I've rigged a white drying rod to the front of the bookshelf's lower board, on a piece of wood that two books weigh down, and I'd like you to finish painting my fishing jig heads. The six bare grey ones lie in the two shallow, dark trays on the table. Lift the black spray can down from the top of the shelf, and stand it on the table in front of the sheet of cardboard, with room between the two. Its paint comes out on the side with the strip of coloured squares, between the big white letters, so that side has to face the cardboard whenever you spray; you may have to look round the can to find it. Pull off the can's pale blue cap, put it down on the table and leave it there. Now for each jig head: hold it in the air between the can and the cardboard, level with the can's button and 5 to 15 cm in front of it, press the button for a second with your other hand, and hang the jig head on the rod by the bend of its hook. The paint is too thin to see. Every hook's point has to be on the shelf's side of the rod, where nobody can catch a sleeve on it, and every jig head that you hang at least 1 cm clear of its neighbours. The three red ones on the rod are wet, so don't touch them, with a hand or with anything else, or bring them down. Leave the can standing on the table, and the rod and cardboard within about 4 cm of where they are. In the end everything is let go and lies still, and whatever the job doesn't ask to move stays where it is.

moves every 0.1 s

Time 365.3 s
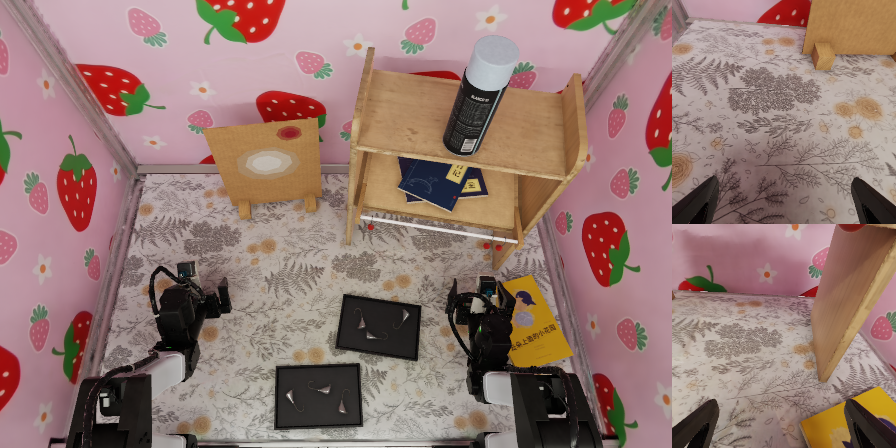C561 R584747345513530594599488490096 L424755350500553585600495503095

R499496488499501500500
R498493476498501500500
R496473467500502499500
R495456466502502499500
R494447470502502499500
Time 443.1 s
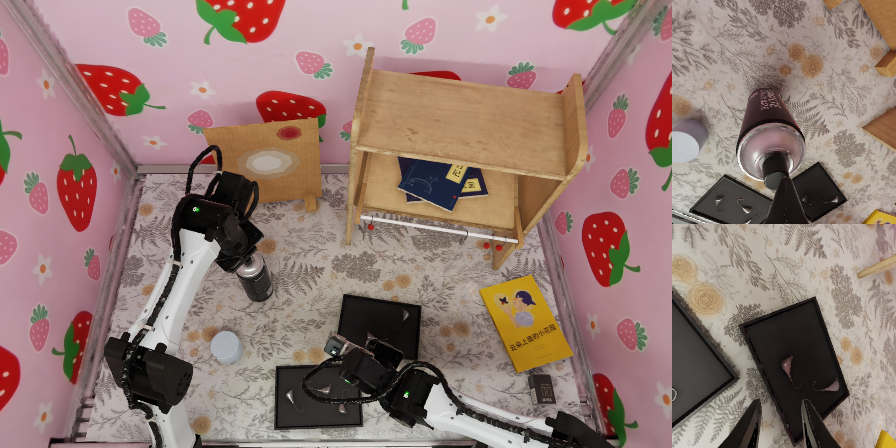C561 R517748306482581556548457577033 L455721352507598518569482571000

R467510484487492512500
R464511482486492513500
R463511481485491514500
R468510483487492511500
R469509483487492512500
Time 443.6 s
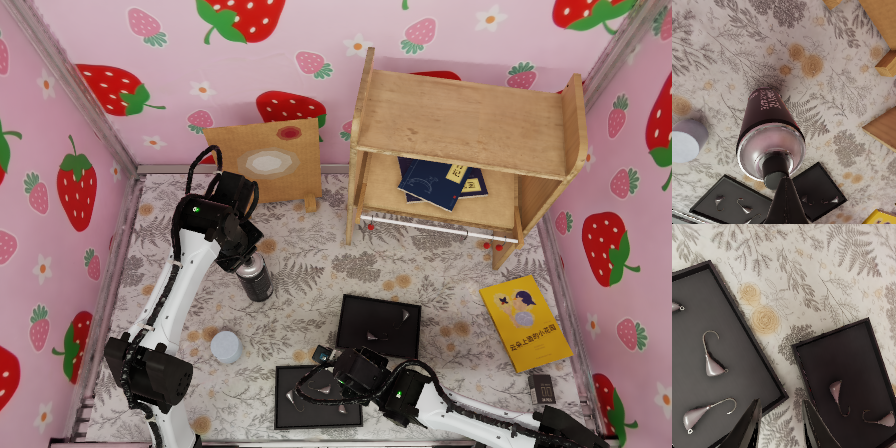C561 R507751300466585541544476586033 L455721352507598518569482571000

R470508484487492512500
R471509484487492511500
R477509487489493509500
R482511489491495506500
R487513492492496505500
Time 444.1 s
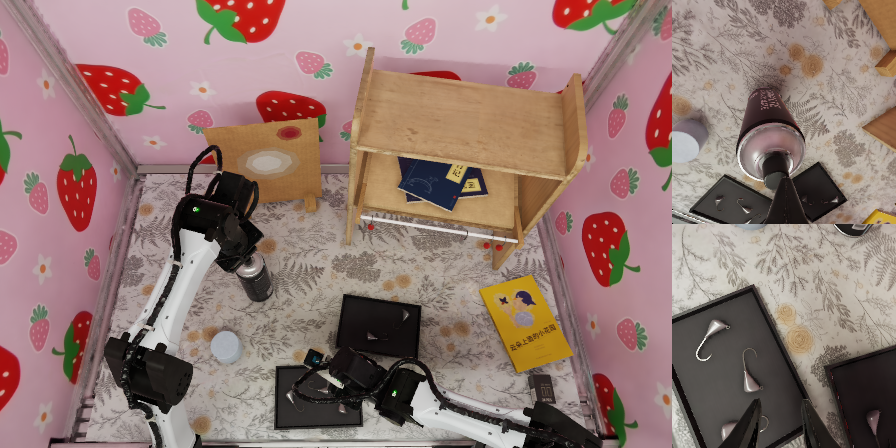C561 R500752296454584529539490591033 L455721352507598518569482571000

R490516493493497503500
R493517493493497502500
R494516494494498502500
R494516495494498502500
R495516495494498502500
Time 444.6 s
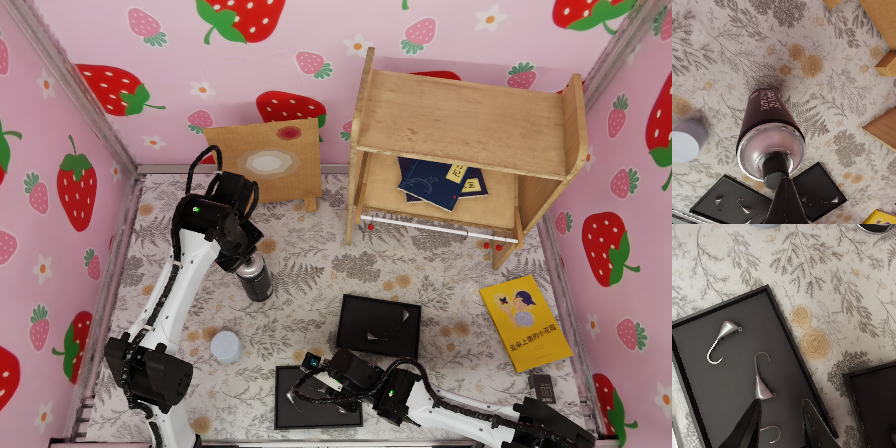C561 R498756294451584524537495593033 L455721352507598518569482571000

R496514496495499501500
R497511497496499501500
R497509498496500500500
R498509499496500500500
R499509499496500499500
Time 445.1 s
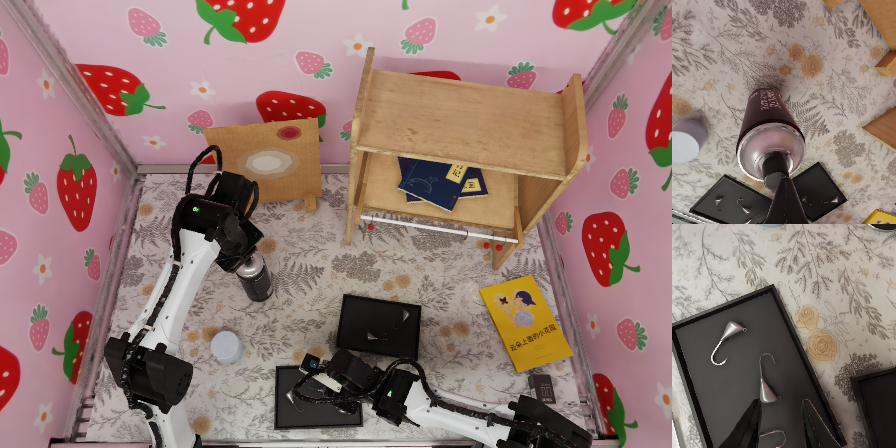C561 R497757293449583522536497593033 L455721352507598518569482571000

R499509500497500500500
R499507499
R499503500
hold
hold
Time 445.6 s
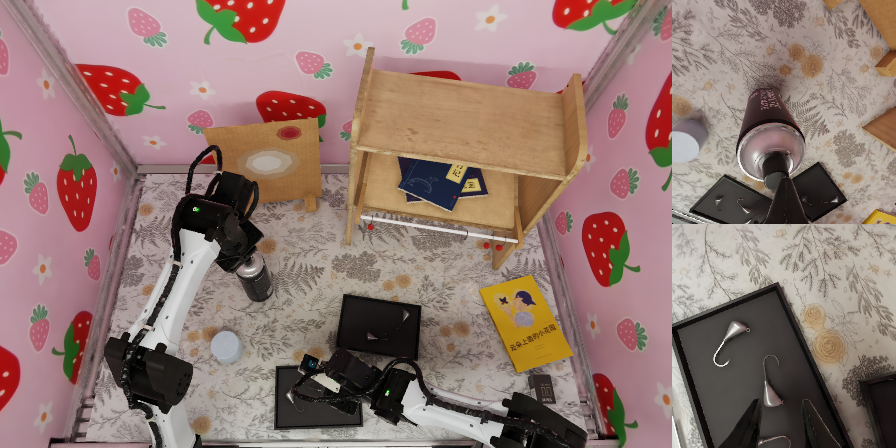C561 R496758292449584520535499594033 L455721352507598518569482571000

R502502501
R502502500
hold
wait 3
R498503499
R495506498501501501500
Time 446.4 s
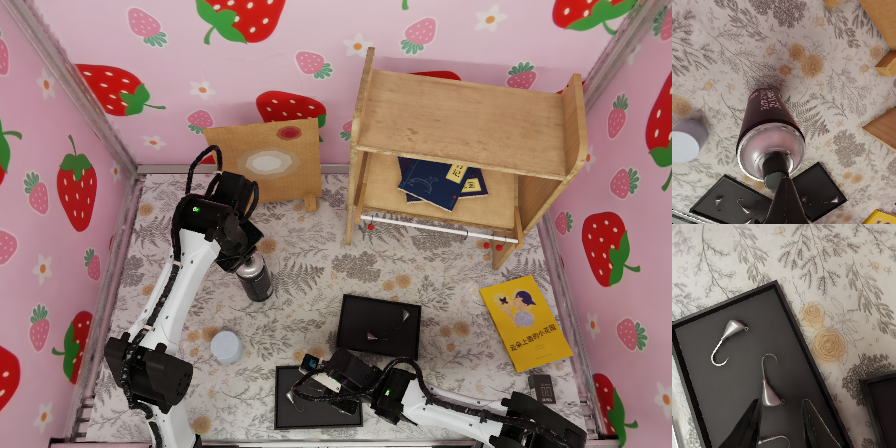C561 R497759292449584520536500593033 L455721352507598518569482571000

R494513496501500502500
R493516495
R493512495
R493508497
R495505500502500502500
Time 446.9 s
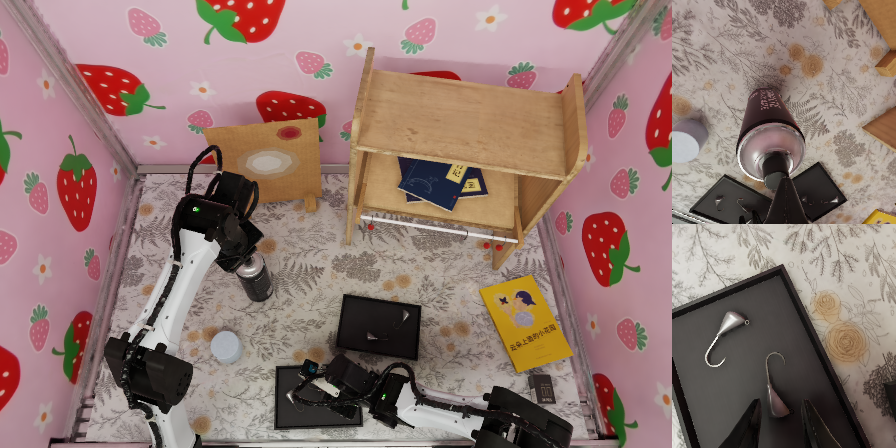C561 R496766291449584519536501593033 L455721352507598518569482571000

R497506500
R499507499502500500500
R499507499502500499500
R499507498
R499507498501500499500
